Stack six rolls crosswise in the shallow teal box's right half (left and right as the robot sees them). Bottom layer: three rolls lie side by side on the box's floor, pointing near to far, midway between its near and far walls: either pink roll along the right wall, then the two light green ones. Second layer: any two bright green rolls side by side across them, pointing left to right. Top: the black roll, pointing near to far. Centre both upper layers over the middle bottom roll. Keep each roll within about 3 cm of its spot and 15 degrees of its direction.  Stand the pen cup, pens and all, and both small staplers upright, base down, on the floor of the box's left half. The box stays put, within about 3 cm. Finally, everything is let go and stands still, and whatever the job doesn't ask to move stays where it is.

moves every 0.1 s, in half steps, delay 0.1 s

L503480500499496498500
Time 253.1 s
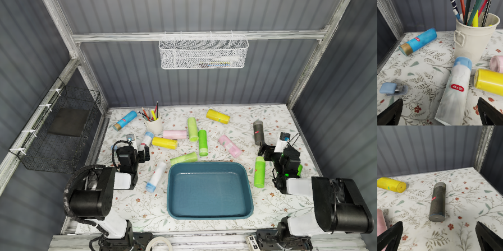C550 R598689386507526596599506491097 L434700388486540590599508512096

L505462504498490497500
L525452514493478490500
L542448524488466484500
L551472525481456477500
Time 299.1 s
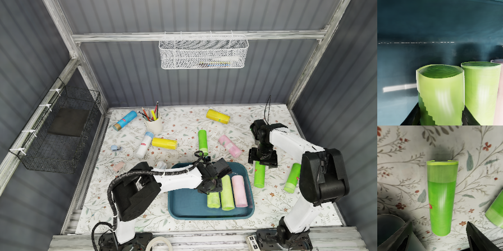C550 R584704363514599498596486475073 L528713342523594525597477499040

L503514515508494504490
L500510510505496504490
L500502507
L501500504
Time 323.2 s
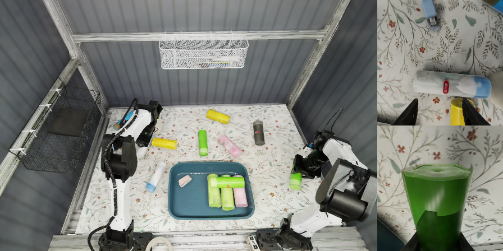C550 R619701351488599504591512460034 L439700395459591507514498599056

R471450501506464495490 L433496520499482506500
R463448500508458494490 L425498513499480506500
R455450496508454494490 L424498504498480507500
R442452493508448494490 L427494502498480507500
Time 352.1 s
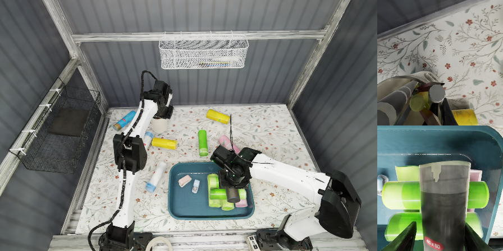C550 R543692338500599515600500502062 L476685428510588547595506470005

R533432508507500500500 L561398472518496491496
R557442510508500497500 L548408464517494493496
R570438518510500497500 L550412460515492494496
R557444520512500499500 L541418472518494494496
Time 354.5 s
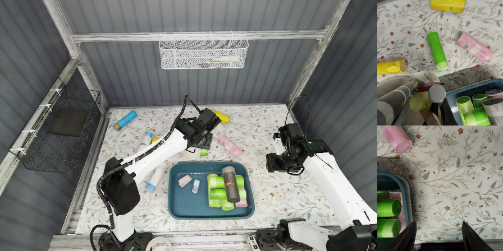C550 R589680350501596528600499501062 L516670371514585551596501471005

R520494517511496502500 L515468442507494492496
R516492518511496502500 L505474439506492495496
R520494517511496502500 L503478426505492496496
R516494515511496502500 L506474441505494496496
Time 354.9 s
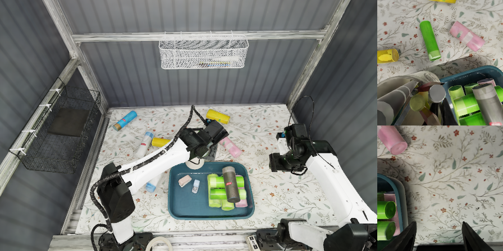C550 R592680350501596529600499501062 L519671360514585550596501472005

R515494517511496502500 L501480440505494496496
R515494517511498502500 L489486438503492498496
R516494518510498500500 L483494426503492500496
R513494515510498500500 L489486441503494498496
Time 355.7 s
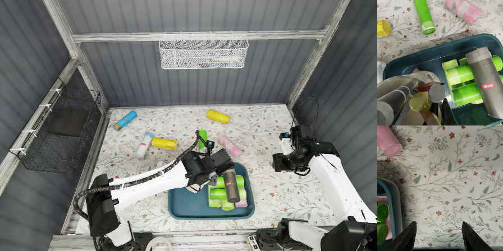C550 R596682352500595531600499502062 L516677337511588547596502472005

R511496514508498501500 L476504453504494499496
R511496514508498501500 L474516457504492502496
R512498513508500501500 L468528449502494503496
R509496513508500501500 L479512465504494499496
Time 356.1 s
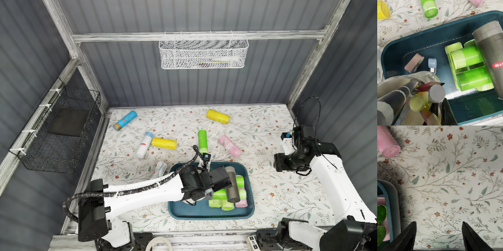C550 R597682352500595532600499502062 L512683328508589545596505473005

R509496513508500501500 L488514487506494498496
R511494514508498501500 L497516502508494494496
R511496514508498501500 L498524504509496496496
R511496514507498500500 L501520504508498497496
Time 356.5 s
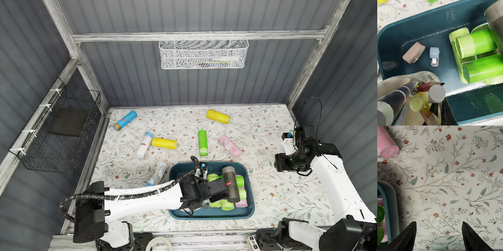C550 R599682352500595533600499502062 L509690325506590544597506475005

R507496512507500500500 L506504505508498494496
R507496512506500501500 L509498508508498494496
R509496513506500501500 L506500508508498497496
R509496513507500500500 L503502508508500497496
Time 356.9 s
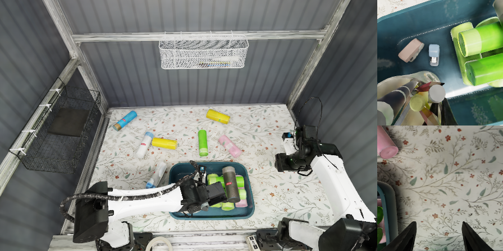C550 R599683352500595533600499503062 L509693325507589545597505475005

R509496513508500501500 L502504506507500500496
R509494513508500501500 L503504508507500500496
R509494513508500501500 L503502508507500500496
R508492514508500501500 L502504506
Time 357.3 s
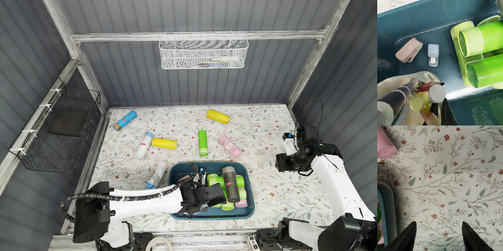C550 R600683353500594533600499502062 L510695325508588546597504475005

R507492512508500501500 L501504504
R506494511507500500500 L498504501
R506494511506500501500 L497504500
R506494511506500501500 L497504500
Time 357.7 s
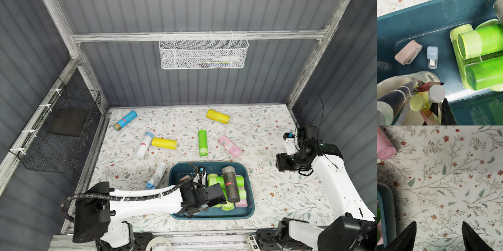C550 R600683353500594533600499502062 L510695325509588547597503476005

R504494509 L497504500
R502494509 L496504501
R499494506 L497504502
R500496503 L497504502
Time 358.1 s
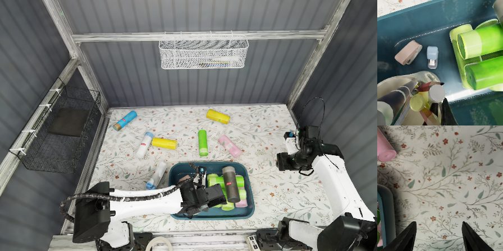C550 R601683354500594535600499502062 L510695325509588547597503475005

R500496503 L497504502
R501496502 L497502502
R501496502 L497502502
R501496502 L497502502
L496502501
R501496502 L498502501
hold
L496502501
L496502501
L497502502
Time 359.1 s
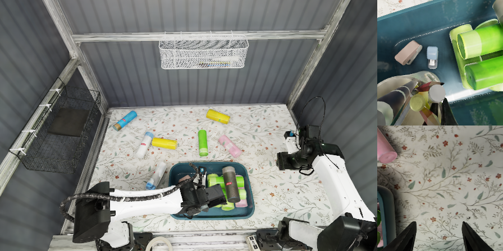C550 R601682354500593536600499502062 L510695325509588547597504475005

L497502502
L497502500500500503514
L497502500500500503514
L497502500498500501512
L502494499
L504468499
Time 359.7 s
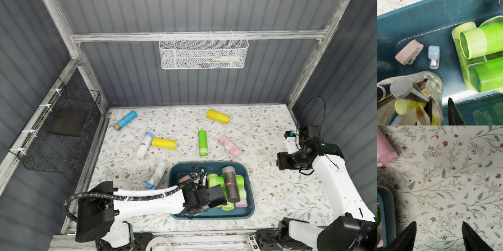C550 R601682354500593536600499502062 L509697326506588548597506476018

L508448497
L509414498501500494500
L512388499501500492500
L483372507503498490500
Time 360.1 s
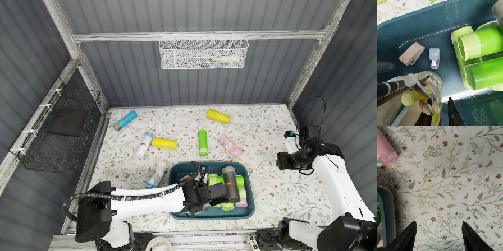C550 R601682354500593536600499502062 L511689326507588548597506476018

L455368513502496493500
L428392521503496498500
L417416529504496499500
L415440530
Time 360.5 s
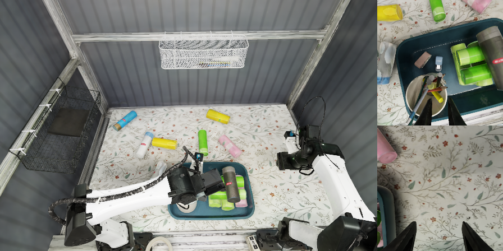C550 R601682354500593536600499502062 L504671329509586550598502479018

L417458532503500500500
L418470533
L418480530503504498500
L449486515500506497500
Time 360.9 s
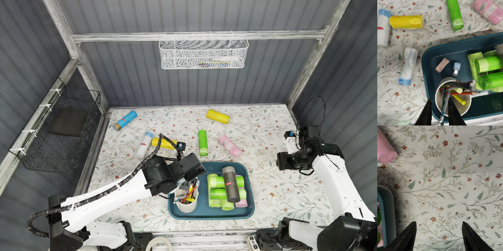C550 R601682354500593536600499502062 L489666336505585553598505483018

L457490516501508494540
L455494523500508493540
L435496533501504492540
L461488521503508490523
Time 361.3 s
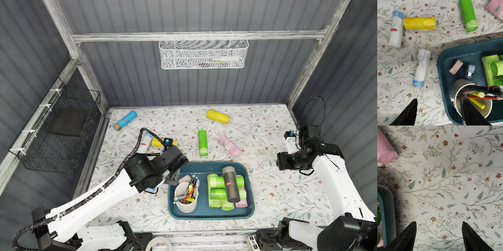C550 R601682354500593536600499502062 L477667340503585553599506485067

L469492523506512488513
L466500528506512488500
L446508538506506488500
L471496529506510488500
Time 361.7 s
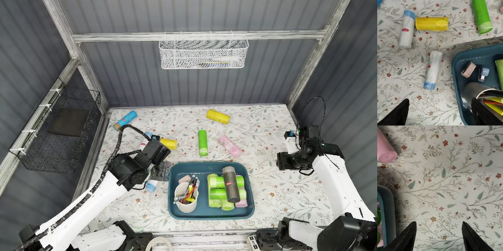C550 R601682354500593536600499502062 L466669344502585553599506488080

L480500530509514488500
L481508531511514487500
L468514534511510487500
L478504531513510488500
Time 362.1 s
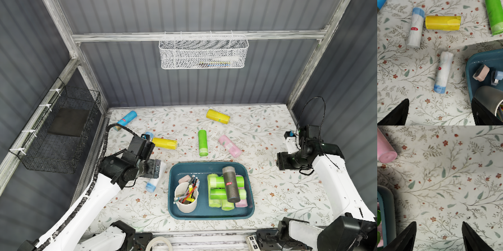C550 R601682354500593536600499502062 L457673347502585552599505488080

L492498533515514487500
L500496530513514488500
L500496527513512488500
L503494525514510489500
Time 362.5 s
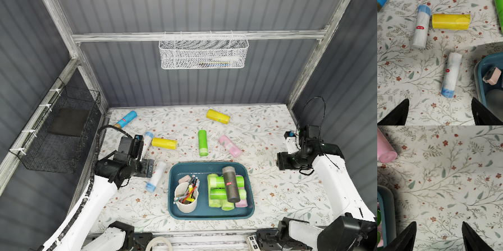C550 R601682354500593536600499502062 L452676350503585553599504487080

L507492522514508489500
L507490522514508489500
L505486524514506489500
L502488523513506491500
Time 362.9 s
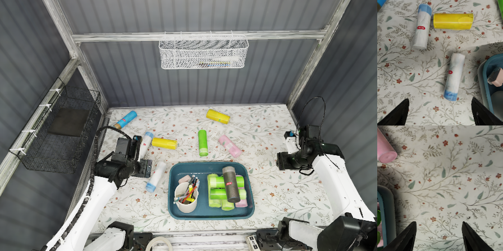C550 R601682354500593536600499502062 L451679351504584553599504486080

L505486521513506491500
L509486518513506491500
L512484516513506491500
L513482515511506492500
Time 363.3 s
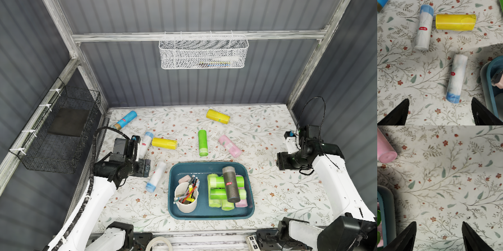C550 R601682354500593536600499502062 L449680352505584554599503486080

L513478515511506492500
L513478515511506492500
L513478515513504491500
L512480513511504492500
